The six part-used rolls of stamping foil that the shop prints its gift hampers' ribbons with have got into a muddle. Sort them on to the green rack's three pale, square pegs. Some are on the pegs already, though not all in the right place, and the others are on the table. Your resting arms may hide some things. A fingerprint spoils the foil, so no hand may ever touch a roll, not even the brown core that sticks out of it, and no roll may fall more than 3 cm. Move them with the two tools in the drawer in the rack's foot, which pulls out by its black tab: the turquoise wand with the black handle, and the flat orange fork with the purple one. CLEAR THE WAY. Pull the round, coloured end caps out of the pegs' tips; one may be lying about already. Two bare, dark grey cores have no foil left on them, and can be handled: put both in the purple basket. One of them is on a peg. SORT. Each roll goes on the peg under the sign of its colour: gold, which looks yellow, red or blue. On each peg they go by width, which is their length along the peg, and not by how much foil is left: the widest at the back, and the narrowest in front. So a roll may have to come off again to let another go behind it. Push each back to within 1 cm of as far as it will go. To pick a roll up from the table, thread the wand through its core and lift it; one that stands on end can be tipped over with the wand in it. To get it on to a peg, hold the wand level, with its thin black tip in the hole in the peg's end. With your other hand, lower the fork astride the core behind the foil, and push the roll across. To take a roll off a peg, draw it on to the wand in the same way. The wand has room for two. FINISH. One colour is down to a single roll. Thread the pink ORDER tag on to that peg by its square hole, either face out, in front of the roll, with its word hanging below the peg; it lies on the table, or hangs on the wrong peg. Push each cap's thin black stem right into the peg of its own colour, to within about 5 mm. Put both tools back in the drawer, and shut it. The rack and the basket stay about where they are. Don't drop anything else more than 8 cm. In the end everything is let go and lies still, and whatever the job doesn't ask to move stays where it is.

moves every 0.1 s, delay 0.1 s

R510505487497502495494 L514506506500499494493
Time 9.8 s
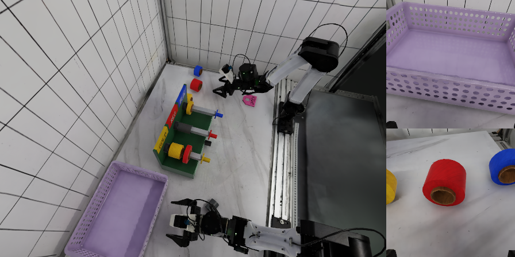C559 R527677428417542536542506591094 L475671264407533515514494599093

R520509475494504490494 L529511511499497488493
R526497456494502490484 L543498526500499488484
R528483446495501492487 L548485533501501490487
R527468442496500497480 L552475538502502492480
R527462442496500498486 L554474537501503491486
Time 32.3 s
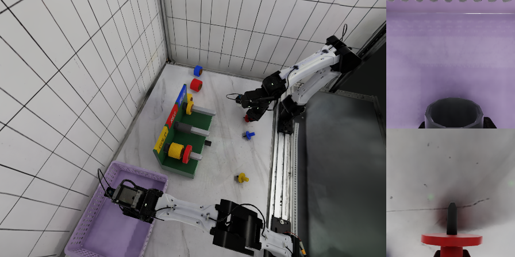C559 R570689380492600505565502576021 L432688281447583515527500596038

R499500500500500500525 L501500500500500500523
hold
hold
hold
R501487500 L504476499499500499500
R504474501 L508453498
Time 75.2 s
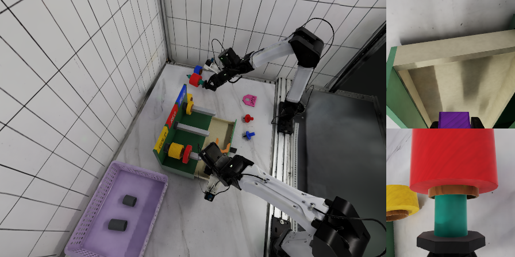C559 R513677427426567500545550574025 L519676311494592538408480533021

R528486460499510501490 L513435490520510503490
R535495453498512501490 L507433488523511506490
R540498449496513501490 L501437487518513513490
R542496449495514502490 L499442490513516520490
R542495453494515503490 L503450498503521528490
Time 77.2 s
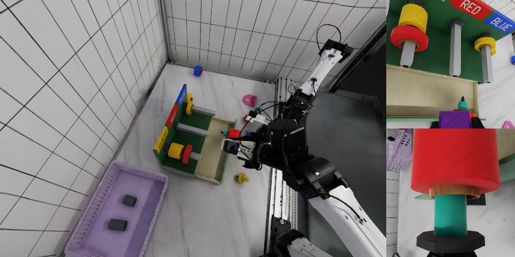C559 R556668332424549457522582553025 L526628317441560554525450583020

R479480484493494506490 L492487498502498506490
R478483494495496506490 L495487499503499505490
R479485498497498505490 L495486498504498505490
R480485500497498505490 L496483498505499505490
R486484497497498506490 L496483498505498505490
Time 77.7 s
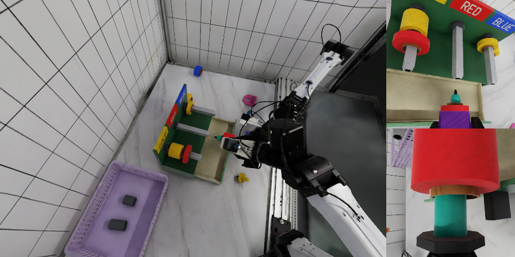C559 R549668331426549454522583551025 L526629317440560552525452584020

R491484496497498506490 L496483498505499505490
R495485495497498506490 L497484498505499505490
R496485495497498506490 L498486498505499504490
R495484495497499506490 L499490499504499503490
R495485496497499506490 L499497500
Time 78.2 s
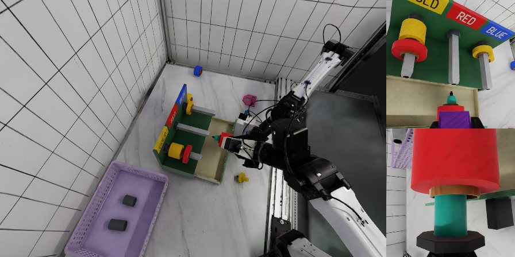C559 R548668331426548453522583551025 L525624316437555554527449582020

R496486497498499506490 L500502501
R497489498498499504490 L501505501
R498493499 L501505500
R499495500 L501505500
R500497500 L501505500
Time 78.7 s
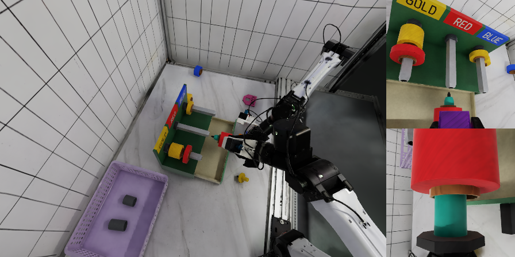C559 R546665330425544451517585549025 L524624317436554555527449582020

L501504500
L501503500
L501502501
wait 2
R497500501500501500490
R494500501
R492499502499502500490
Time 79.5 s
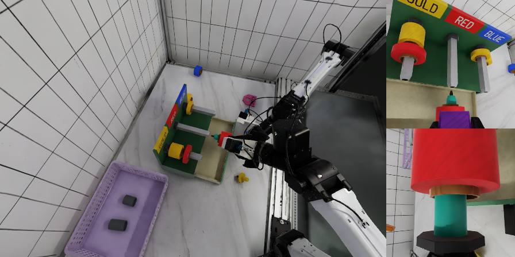C559 R546663330424543451517586549025 L524625316436554554526449582020

R491501502
R494503501
R497505500
R498504500
R498504500
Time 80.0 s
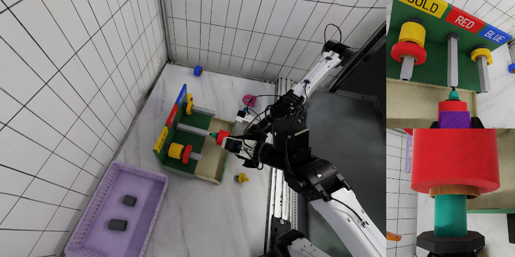C559 R544663331423542451517586547025 L524625317436555554526449582020

R498504500
R498504500
R498504499
R499502499
hold
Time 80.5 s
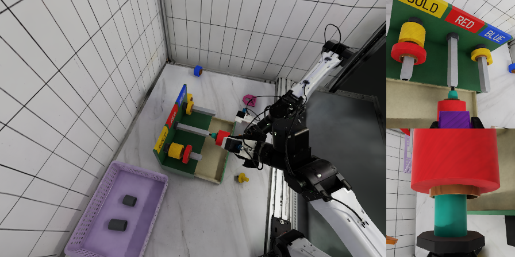C559 R544664331423543452518586548025 L524625317436555554526449582020

hold
hold
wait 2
R499501500 L495490497503493510490
R497501500501499500490 L490481493507487520490
R494502502 L493481492509485523490
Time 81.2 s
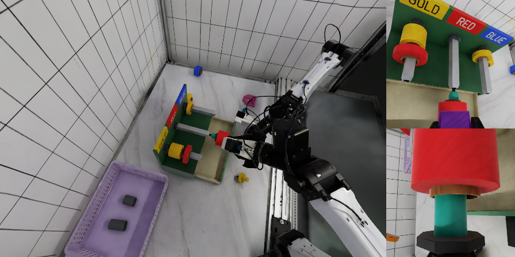C559 R543664331423543452518586548025 L524626316432552552526451583020

R493502505502499499490 L496477491511485524490
R495501503 L496479495510487519490
R498500501 L496485498508489515490
L495494502506492510490
L497504506505494506490
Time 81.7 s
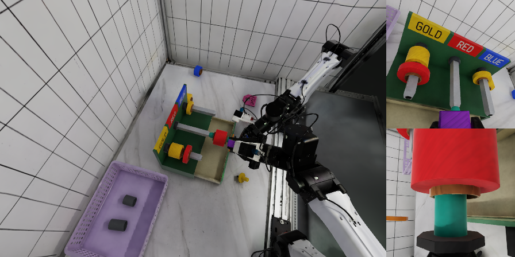C559 R541663332424543452518586549025 L525625316418533546526450583020

L499509508503496504490
L501510509502497503490
L501508507503498502490
L501507506502498502490
L500500502503499502490
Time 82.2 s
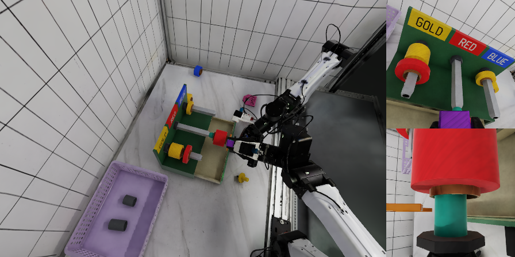C559 R541664332424544452518585549025 L525632319416532544526452584020

L500492499504499502490
L500489498504499502490
L500489498504499502490
L500490498503499502490
L500490498503499502490
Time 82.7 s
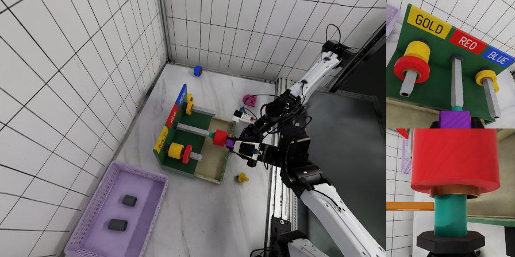C559 R541664332424544452518585550025 L525632319416532544526452584020

L500490498503499502490
L500490498503499502490
L500492498502499502490
L500495499
L500497499
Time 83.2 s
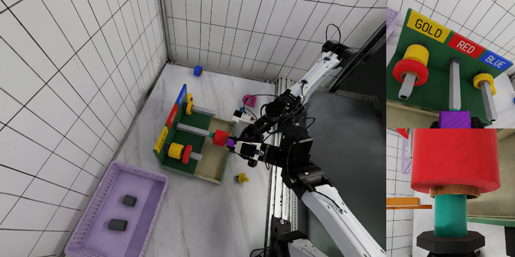C559 R541664332424544452518585550025 L525630319415529544526450583020

hold
hold
hold
L501505505502501500490
L502511510503500500490
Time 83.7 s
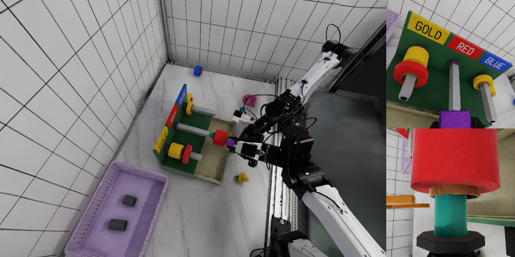C559 R541664332424544452518585550025 L525630319415528544526450582020

L503520514502501499490
L504528516
L503529514499500498490
L503525511499500498490
L501515507
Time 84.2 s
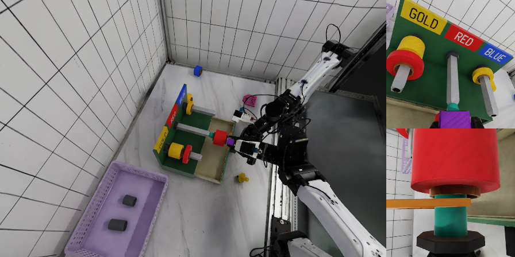C559 R541664332424544452518585550025 L527636323416529545527450582020

L500510503
L485501507501500499490
L471496512502502500490
L461496515
L459493518502503500490
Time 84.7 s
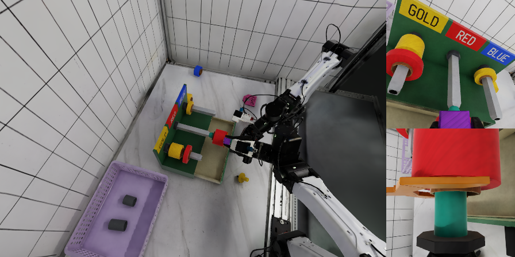C559 R541664332424544452518585550025 L522638324415529545526450583020

L461492520501504501490
L461494520501504501490
L461496519501504501490
L461496518501504501490
L461496518501503500490
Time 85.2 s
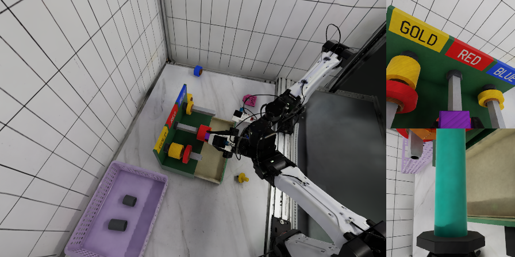C559 R541664332424544452518585550025 L506638329415529545526450582021

L460497517
L463499516
L466501515500502500490
L473502513
L478501511
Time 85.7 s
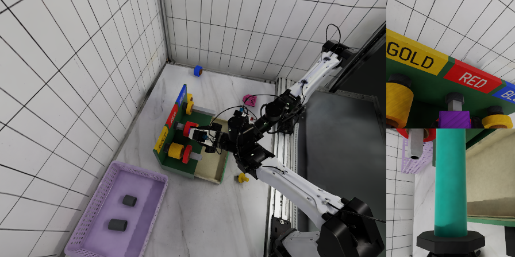C559 R541664332424544452518585550025 L492637333415529544526450583021

L482500508
L483500507
L490503507
L497507507501501499490
L499507506
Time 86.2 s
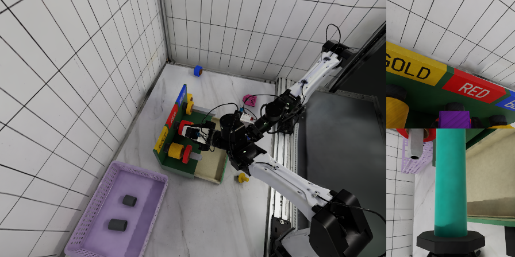C559 R541664332424544452518585550025 L488638335415529545527450583021

L499507506
L498507504
L497507504
L497507504
L497506504
L498506503
L499503502
L500501502
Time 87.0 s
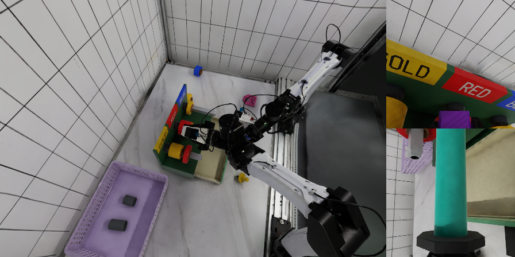C559 R541664332424544452518585549025 L487639336415529545526450582021

hold
hold
hold
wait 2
R514503500500503500490 L504494494498501499490
R527505499500504499490 L509488488497501498490
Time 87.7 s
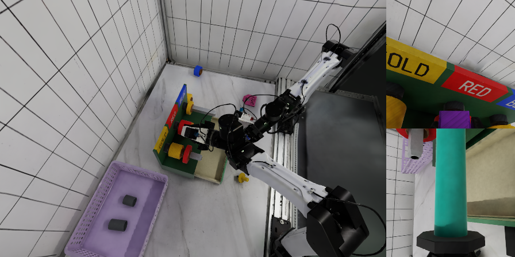C559 R541664332424544452518585549025 L488640337416530545526450582021

R534505496499504500490 L507475482497501498490
R533504495499502500490 L505462475497501499490
R516502485499503500490 L500453472499501500490
R503500475499503500490 L497451470501501500490
R494501457 L504464473501503495490
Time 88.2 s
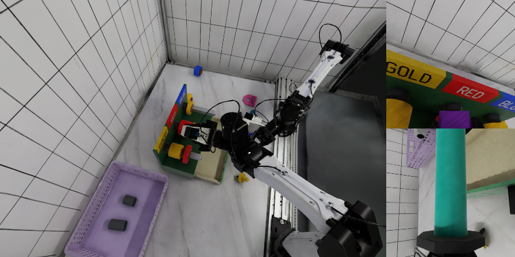C559 R551663327423543452518586547025 L488630331417532546526449582021

R489495441499501501490 L512477478502505490490
R487491439497500503490 L527496472500509483490
R487490445496500504490 L537508464498512479490
R484492464497500504490 L543511451494514479490
R483495476499500503490 L546513444490515480490
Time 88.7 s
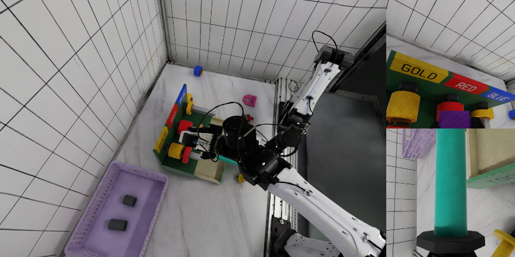C559 R546665305424545452519585549025 L494621319427542554526443578021

R481496489 L545520442488514482490
R480497495 L544526444487513484490
R480499501 L539531453488511486490
R483500500501498502490 L534533462489510488490
R491498496501496502490 L526530474492508491490
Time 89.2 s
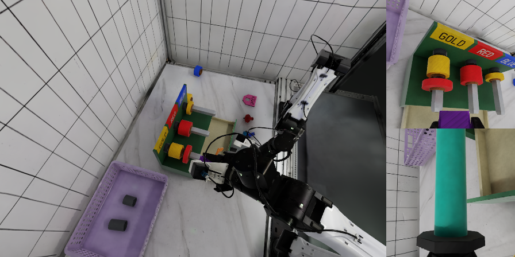C559 R538665305422544455521585548025 L506623298440557556525447581021

R497497493500495502490 L520526481493506493490
R501497492500495502490 L512516491496504496490
R501498492500496501490 L505507497498503499490
R501498493500496501490 L502505499
R501498493500497502490 L502505498
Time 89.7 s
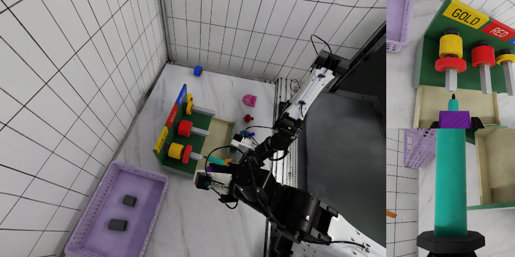C559 R537665305423544454520585548025 L509628295445562556526449582021

R501499495500497501490 L501505498
R501500496 L501504498
R501499497 L501505498
R500499498 L501504498
L501504497
